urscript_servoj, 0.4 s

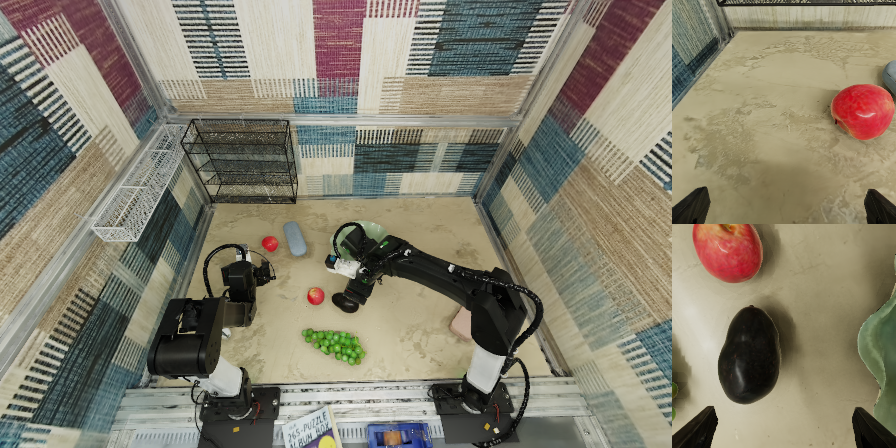R joints 46 105 85 -54 -2 -21, 282 -10 108, 16 22 -96, 91 -41 6, 83. L joints -1 90 23 41 -13 0, 384 342 71, 87 23 -43, 21 -97 -10, 93. Camera -113 59 882, 63 -1 -77, -2 -100 0
servoj([0.7990, 1.8306, 1.4847, -0.9370, -0.0315, -0.3590]) # right
rq_move(26) # right
servoj([-0.0103, 1.5633, 0.3977, 0.7226, -0.2342, 0.0017]) # left
rq_move(0) # left

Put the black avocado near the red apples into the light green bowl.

servoj([0.8360, 1.7970, 1.4042, -0.8948, -0.0553, -0.2930]) # right
rq_move(24) # right
